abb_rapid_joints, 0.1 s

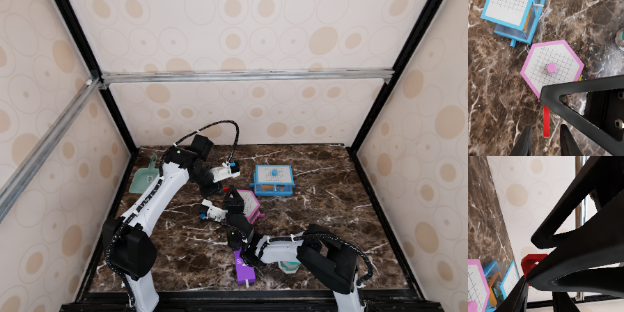R joints 61 116 62 58 54 -88, 366 62 200, 99 11 3, -2 -10 99, 25. L joints -21 104 104 -69 19 47, 362 102 213, 18 -43 -88, -95 -32 -5, 27. Camera -109 38 907, 67 2 -74, 2 -100 -1
T_ROB_R: MoveAbsJ [60.6,115.8,61.5,58.0,53.8,-87.7], vmax, fine, tool0;
T_ROB_R: g_MoveTo 24.9;
T_ROB_L: MoveAbsJ [-21.3,104.2,103.9,-69.4,19.2,47.1], vmax, fine, tool0;
T_ROB_L: g_MoveTo 26.9;

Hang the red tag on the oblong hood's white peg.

T_ROB_R: MoveAbsJ [60.6,115.6,61.6,57.8,53.8,-87.7], vmax, fine, tool0;
T_ROB_R: g_MoveTo 18.5;
T_ROB_L: MoveAbsJ [-20.7,104.1,105.1,-70.8,19.3,47.6], vmax, fine, tool0;
T_ROB_L: g_MoveTo 27.0;
